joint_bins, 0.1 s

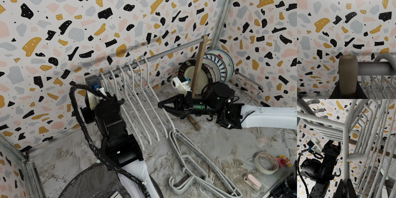R joints 33 110 83 34 -26 80, 445 64 347, 52 84 12, 28 -3 -96, 6. L joints -7 105 99 4 -2 0, 568 250 416, 100 -7 -1, -7 -100 -1, 17. Camera 134 338 870, 52 -37 -77, -56 -83 1

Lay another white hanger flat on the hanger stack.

128 126 133 122 128 128 0 128 128 128 128 128 128 0
